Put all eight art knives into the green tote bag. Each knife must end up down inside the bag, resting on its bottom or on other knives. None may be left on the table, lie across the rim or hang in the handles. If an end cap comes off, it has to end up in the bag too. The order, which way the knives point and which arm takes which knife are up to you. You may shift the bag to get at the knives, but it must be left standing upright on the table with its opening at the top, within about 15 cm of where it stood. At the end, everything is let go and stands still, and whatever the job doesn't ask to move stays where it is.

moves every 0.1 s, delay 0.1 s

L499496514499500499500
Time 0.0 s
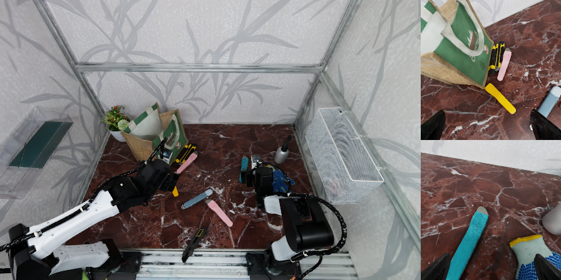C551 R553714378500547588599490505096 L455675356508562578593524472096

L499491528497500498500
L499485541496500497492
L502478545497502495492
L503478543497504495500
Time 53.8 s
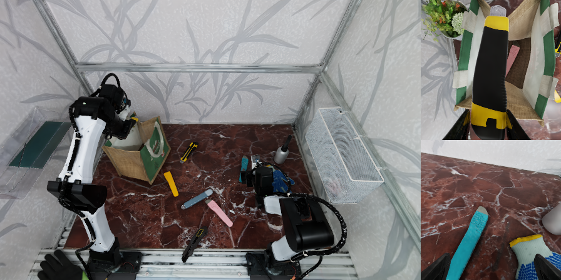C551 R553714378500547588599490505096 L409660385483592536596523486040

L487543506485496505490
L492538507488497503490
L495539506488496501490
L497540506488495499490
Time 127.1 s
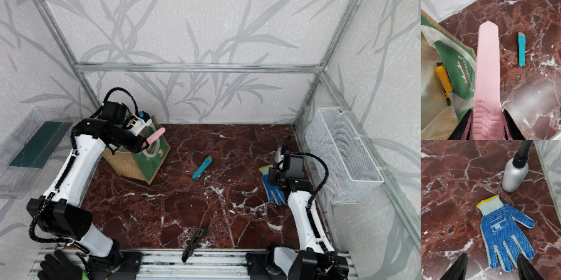C551 R572694360509576564599502485058 L434665378531585542585495447033

L473483508501482504490
L473480508502482504490
L478480507503486504490
L480482505503488504490
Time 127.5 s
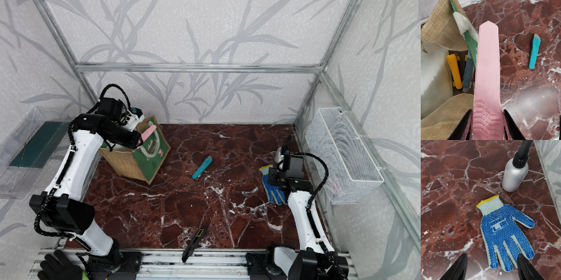C551 R572694360509576564599502485058 L427665380523588542592495462033

L482483504503489504490
L482484504503490504490
L483483504504490504490
L484483504504491503490
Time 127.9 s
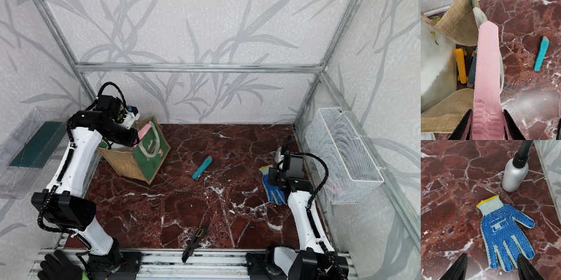C551 R572694360509576564599502485058 L423665381518590541595495470033

L484483504504491503490
L484483505504491503490
L487484504505493504490
L491484503505496504490
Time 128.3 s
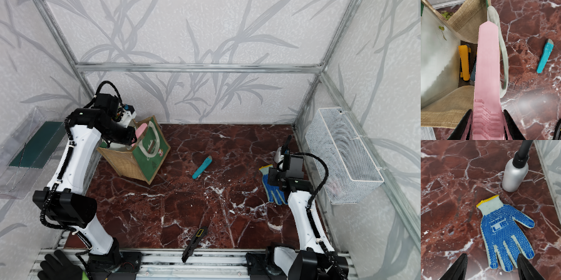C551 R572694360509576564599502485058 L421664382515591540597494477033

L493484502506497504490
L494483502506498503490
L494483503507498503490
L494483503507498503490
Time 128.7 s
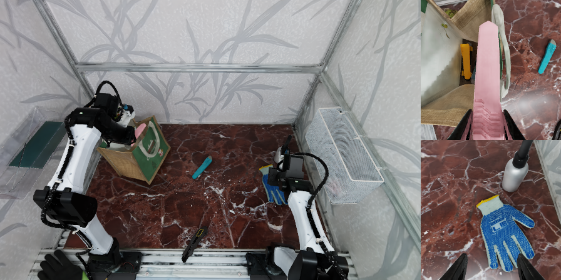C551 R572694360509576564599502485058 L420664382514591539598494479033

L495484502506499503490
L496486502506499502490
L498489501504500501490
L499493500
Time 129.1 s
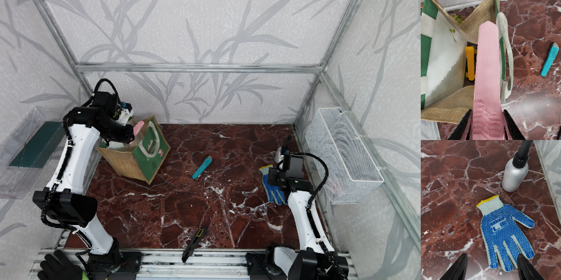C551 R572694360509576564599502485058 L419662383511590542598497480033

L500494499
L500495499
L500497499
hold
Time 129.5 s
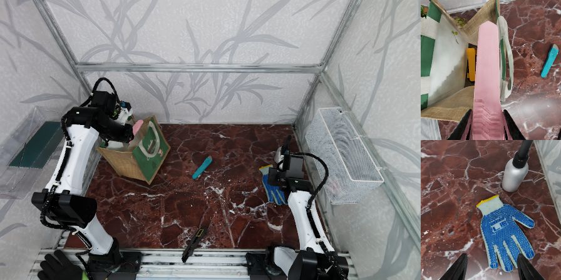C551 R572694360509576564599502485058 L418661383511589544598498481033

hold
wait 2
L491499510499493499490
L482498520497486498490
L474503526494479497490
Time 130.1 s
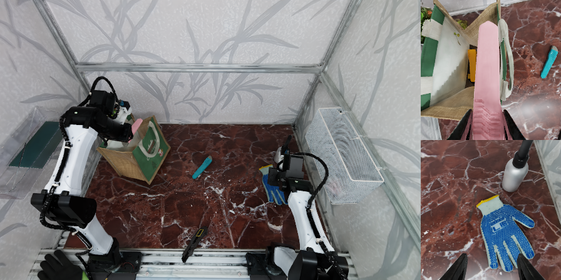C551 R572694360509576564599502485058 L417658384510588547598498483033

L470517525488476496490
L475539512480477495490
L479551501476478494490
L490560493474484495490
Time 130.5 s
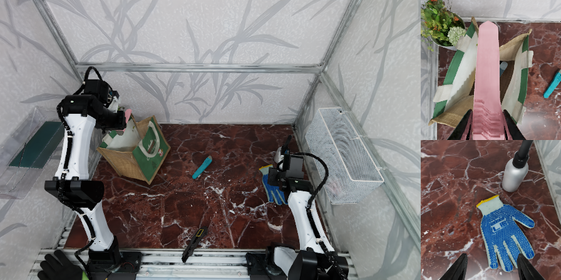C551 R572694360509576564599502485058 L409658394504589545600494503033

L497561492475489495490
L501553494479493496490
L503556496480495495490
L505559498481497495490
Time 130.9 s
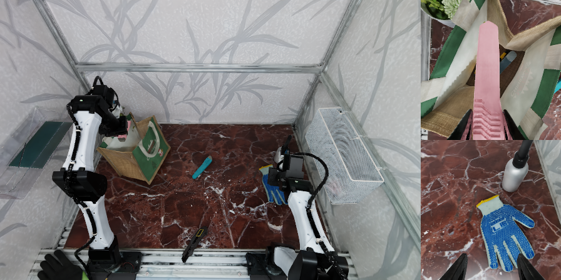C551 R572694360509576564599502485058 L407670393503595530599492515033

L505555499482498495490
L506557502485499495490
L506558503488499495490
L505552500490499495490
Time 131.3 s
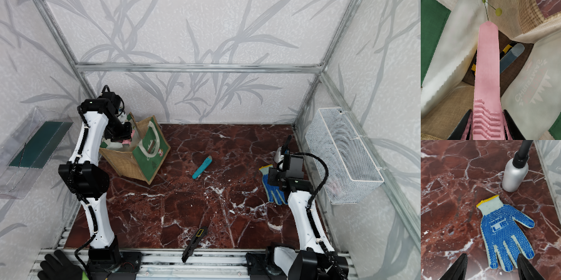C551 R572694360509576564599502485058 L407683394505598518598492517033

L504550502493501496490
L504544504496501497490
L504543503497502497490
L503537502498503498490
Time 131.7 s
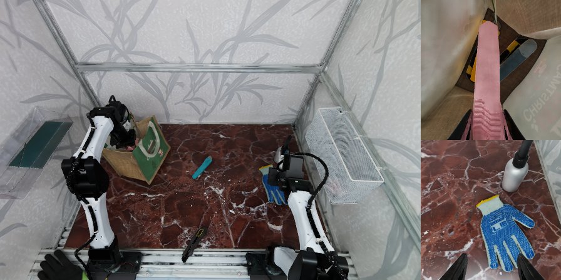C551 R572694360509576564599502485058 L408697394507599512598491517033

L502530502499504498490
L502524501499504499490
L502520499498504499490
L502519497498504498490
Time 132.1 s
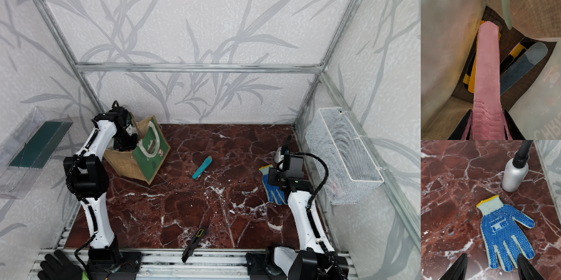C551 R572694360509576564599502485058 L407705396508599514598490514033

L502519495497504498490
L502520494496503498490
L502518494496503499490
L503518494496503499490
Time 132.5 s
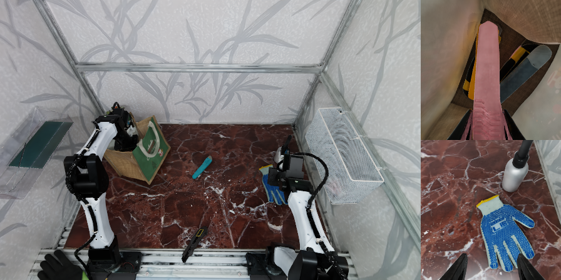C551 R572694360509576564599502485058 L407707398508598515599490511033

L503517492495502499514
L503516491494502498510
L503514490494501498507
L503514489494501498500
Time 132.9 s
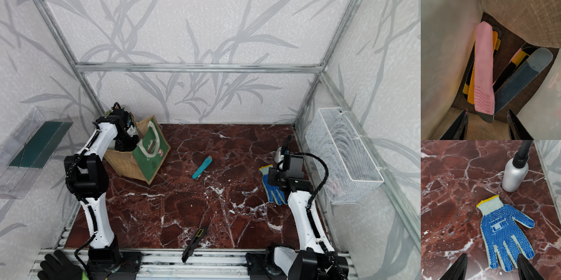C551 R572694360509576564599502485058 L407708398508598517599490510043

L503514489493501498500
L504514489493501498500
L503512490494501499500
L502512491494500499500
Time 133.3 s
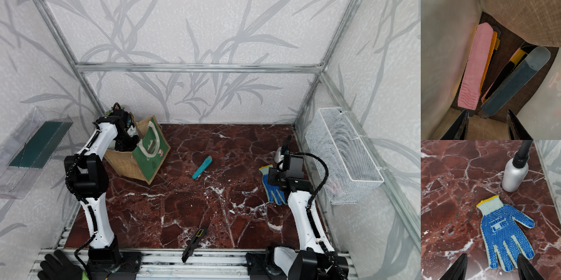C551 R572694360509576564599502485058 L407709398509598516599489509043

L502510492495500499500
L501507496497500499500
L501505498
L500503499
